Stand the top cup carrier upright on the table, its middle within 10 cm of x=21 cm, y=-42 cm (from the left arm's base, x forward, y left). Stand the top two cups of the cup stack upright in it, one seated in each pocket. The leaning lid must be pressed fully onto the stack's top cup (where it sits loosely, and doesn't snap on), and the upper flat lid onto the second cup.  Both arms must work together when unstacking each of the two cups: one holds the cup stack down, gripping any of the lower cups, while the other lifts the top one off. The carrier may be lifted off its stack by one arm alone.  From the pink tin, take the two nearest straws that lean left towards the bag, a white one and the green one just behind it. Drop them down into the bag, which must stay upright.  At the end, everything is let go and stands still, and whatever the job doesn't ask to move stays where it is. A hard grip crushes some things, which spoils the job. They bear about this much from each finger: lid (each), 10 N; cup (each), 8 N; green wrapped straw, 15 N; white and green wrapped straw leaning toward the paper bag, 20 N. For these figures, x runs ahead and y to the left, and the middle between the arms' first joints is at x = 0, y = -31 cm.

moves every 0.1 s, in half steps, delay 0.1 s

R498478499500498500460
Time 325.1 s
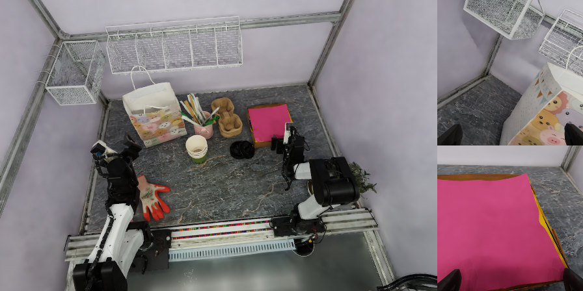C561 R571729388502542591600494500093 L399684357455507589580458544093

R496458499500498500460
R475446486485494503462
R456442479472490506483
R405432505470478512491
R364434526471470518500
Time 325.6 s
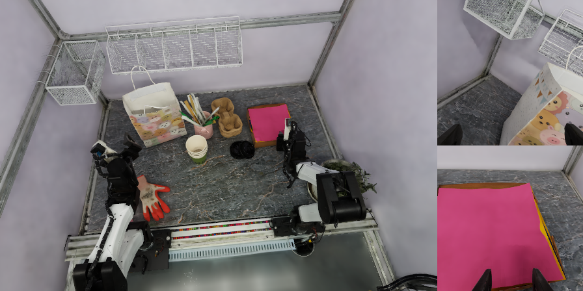C561 R568719387499545589600495503037 L399684357455507589580458544093

R336454548470464520500
R331468559471464521500
R337494564473472515500
R342508567476480512500
R348518562482488504500
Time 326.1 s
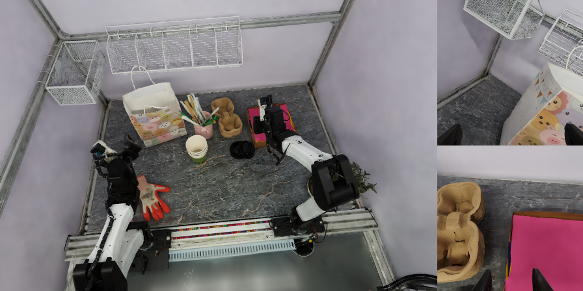C561 R536709400475555580596506526037 L399684357455507589580458544093

R356522558487494497500
R384524549494496498500
R408526547500496500500
R456528534500500500500
R484524523500504500500
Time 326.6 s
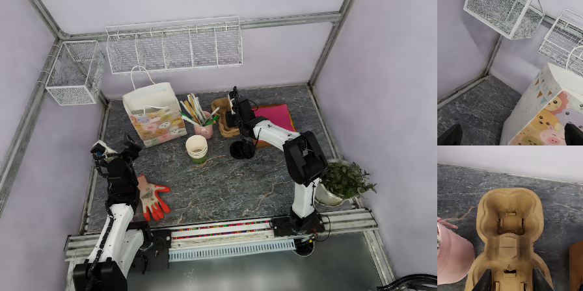C561 R508716410467561572593508536037 L399684357455507589580458544093

R498506516502506501500
R498488516505506504500
R498486516505506504500
R498486516506504502500
R498486516506504502500
R498486516506504502500
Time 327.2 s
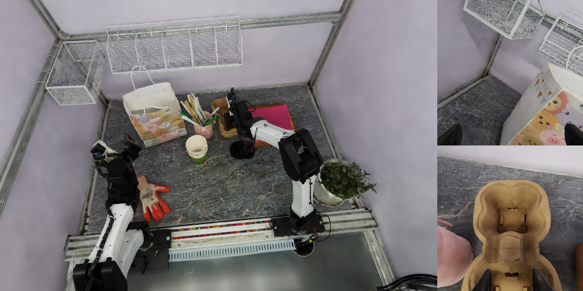C561 R507719411468563571593507536037 L399684357455507589580458544093

R497486513505504504500
R497490510
R498494506
hold
hold
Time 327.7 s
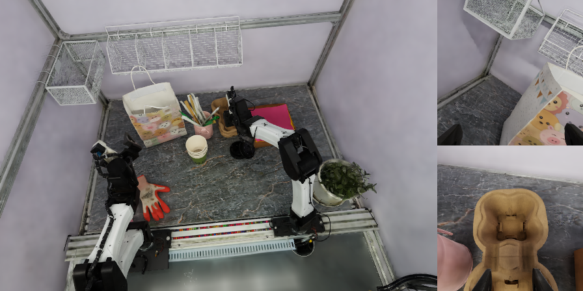C561 R507718412468561573594508534037 L399684357455507589580458544093

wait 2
R494506511
R486510522
R482518527
R484524523502500501500
R493534512
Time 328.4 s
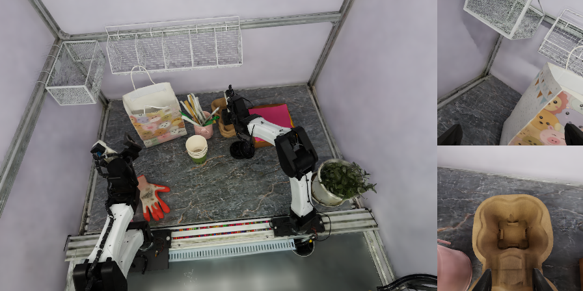C561 R505719416468561573594508534037 L399684357455507589580458544093

R497542508500500500500
R499532502
R502528497
R503520492
R505518491
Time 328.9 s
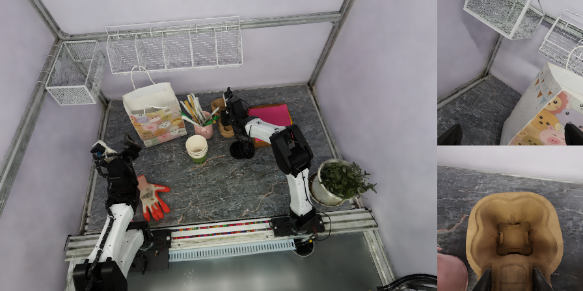C561 R504724418468559574594508534037 L399684357455507589580458544093

R506520489
R506522489495500496500
R506524489495500496500
R506520489495500496500
R505514494
